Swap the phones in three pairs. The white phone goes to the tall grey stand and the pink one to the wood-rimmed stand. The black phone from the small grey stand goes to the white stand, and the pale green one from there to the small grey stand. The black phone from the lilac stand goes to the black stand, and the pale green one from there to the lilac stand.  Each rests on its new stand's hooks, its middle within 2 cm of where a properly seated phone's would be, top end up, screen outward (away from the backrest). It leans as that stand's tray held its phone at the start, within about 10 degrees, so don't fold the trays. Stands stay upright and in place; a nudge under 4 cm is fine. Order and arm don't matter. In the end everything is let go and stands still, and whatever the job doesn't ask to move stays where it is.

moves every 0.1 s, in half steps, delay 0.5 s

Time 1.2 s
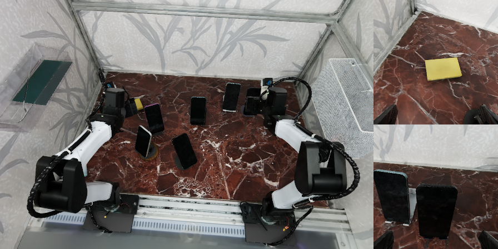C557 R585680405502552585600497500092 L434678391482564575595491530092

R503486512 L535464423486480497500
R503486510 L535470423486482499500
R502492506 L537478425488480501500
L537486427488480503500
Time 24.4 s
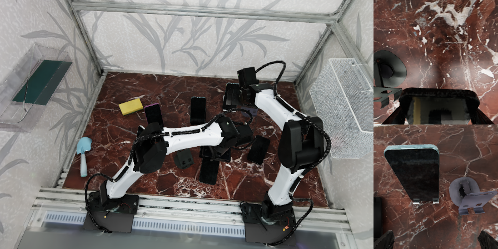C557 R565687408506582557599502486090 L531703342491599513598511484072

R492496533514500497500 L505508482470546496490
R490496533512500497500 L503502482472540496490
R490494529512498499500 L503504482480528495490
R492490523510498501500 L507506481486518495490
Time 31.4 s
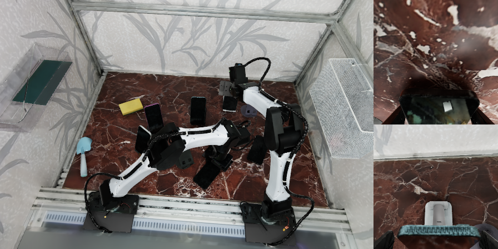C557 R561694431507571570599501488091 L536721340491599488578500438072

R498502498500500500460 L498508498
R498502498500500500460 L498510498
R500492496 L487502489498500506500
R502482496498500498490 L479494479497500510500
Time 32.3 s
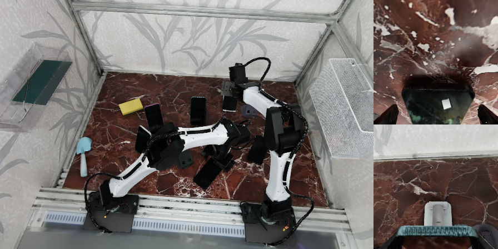C557 R561694431508570571599501488071 L535720340491599488578499438091

R471432460496488498490 L474418532525508478500
R459444435492482497490 L468432532521506481500
R462442441496484498490 L476466528515504489500
R455432433500482500490 L472470528515502489500
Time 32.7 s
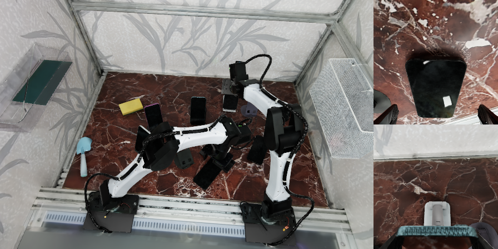C557 R561690432508572569599500488071 L534710337493599489577499436091

R455436429500484500490 L466468524515504487500
R452448417496484498490 L454456525517504485500
R461456433498488500490 L470460526515502485500
R463462430496488500490 L468458526517502483500
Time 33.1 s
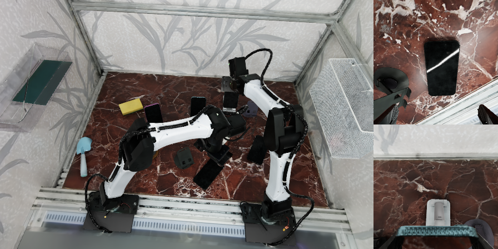C557 R557685428506575566600498493071 L528692339507600500574495433091

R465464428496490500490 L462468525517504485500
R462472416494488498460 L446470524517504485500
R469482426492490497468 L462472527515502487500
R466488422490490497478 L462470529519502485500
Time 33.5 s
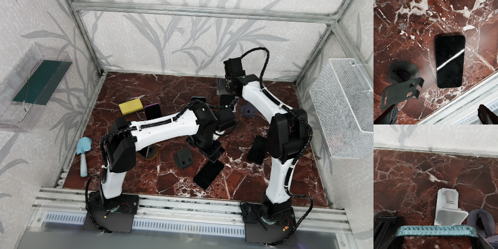C557 R551681420502575566600497500071 L522685340512599504573494432091

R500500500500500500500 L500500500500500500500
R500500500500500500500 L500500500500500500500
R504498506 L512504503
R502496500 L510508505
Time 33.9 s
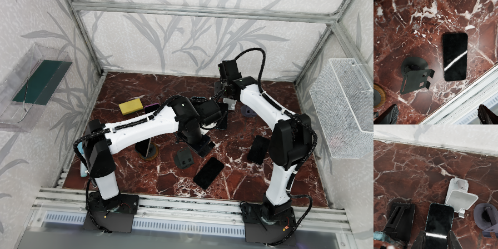C557 R544677412498576565600497507012 L513677342520598509572492431091

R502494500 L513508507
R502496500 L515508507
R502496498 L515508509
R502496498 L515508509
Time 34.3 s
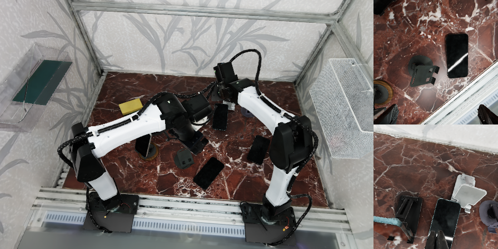C557 R540677410496576565599496511000 L509672342524596512571491430091

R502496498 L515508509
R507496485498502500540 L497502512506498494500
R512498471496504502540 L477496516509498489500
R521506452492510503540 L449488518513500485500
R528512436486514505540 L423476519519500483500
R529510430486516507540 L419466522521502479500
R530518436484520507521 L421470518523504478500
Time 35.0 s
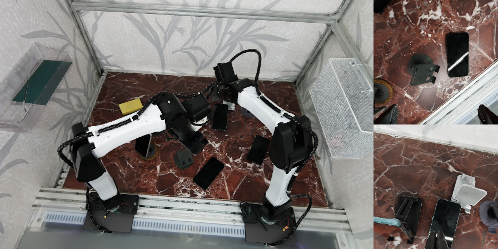C557 R540677410496576565599497511014 L509672342524596512571491430091

R526532442482522507505 L423480517523506480500
R524544448480524507500 L423486515523508480500
R521536456484520505500 L451492511517508485500
R519538463486518505500 L453494511519508485500
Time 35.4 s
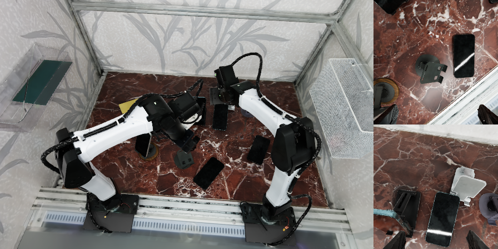C557 R542679405497578562600498508073 L501671345529594518572491432091

R514540471488518503500 L449500510523508482500
R514546475488518503500 L434506509523506482500
R511544481490516503500 L428508507531504480500
R509548485490514501500 L434512507535506478500
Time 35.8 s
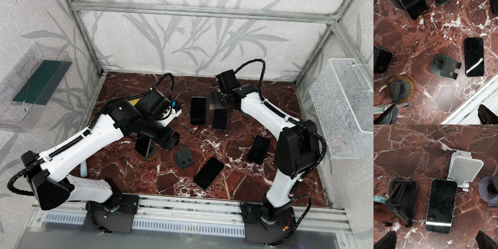C557 R545684400499582557600502499086 L486666347537588528573491433091

R507546487490510499500 L452518503531508482500
R505538490492508499500 L464520505533510482500
R507528487494506498500 L476518506535510482500
R507522487496504496500 L476526506531508484500
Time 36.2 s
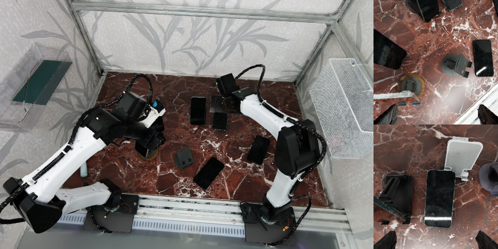C557 R546688397501585553599504491086 L472666349543581539575492434091

R507522485494504496500 L490512507525510488500
R509520485494502496500 L498506506525512488500
R509520485494502496500 L500506506525512490500
R507518487494502496500 L494512504523508490500
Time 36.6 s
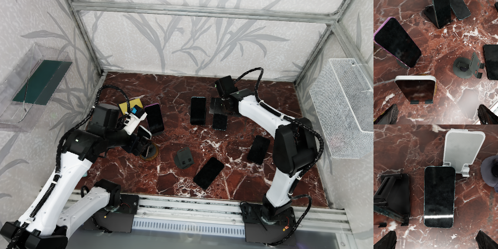C557 R546691397502586551599505488086 L462670348547572550577494436091

R503510492 L496508504521508490500
R504506496 L500506506520508493500
R504504496 L504502506516508495500
R504504496 L504504504516508495500
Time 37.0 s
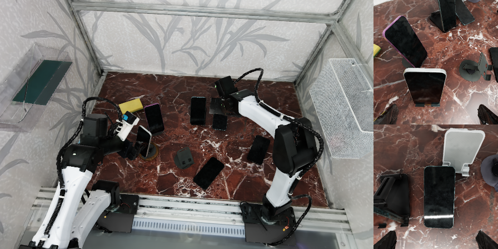C557 R546692397502586551599505487086 L458673348550565557577496437091

R502504496 L500506506518506495500
R502504496 L496510504518504493500
L502506504514506495500
L508500503512508497500
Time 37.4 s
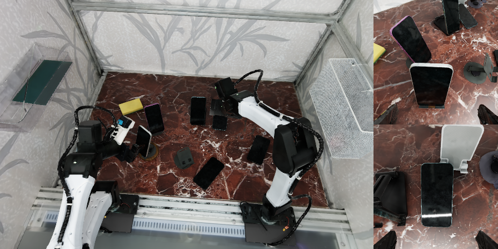C557 R547693396504586550599504486086 L455676348551559562578497438091

L510496505510510497500
L508498505510508497500
L508500505510508499500
L508500503508506499500
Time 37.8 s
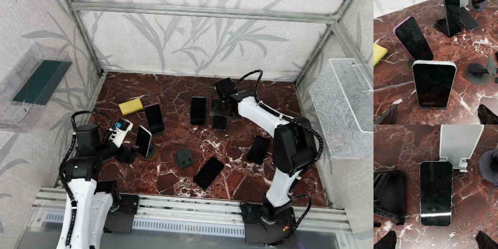C557 R547694396504587549599503486086 L454677348551556565579498439091

L506500504506506500500
L502496504506504500500
hold
hold
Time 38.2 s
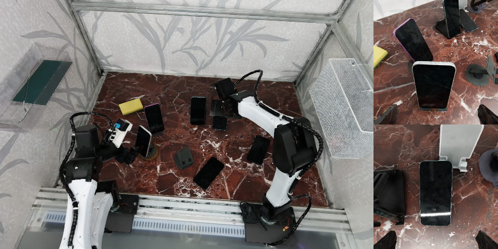C557 R547694396504587549599503486086 L454677348553554565578499437091

hold
hold
hold
hold
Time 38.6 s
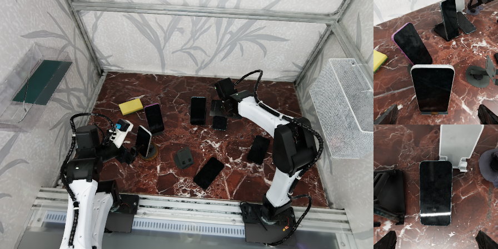C557 R547694396504587549599503486086 L455677348555552566577501436091

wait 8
R498514526504498502500 L503512516498496500500
R498528552506498504500 L507520536500492500500
R495536567508496503500 L507524546500488500500
R497544576506498504500 L508520552504488500500
R494538581510496505500 L508512556510486499500
R490530585513496507500 L512508553512488499500
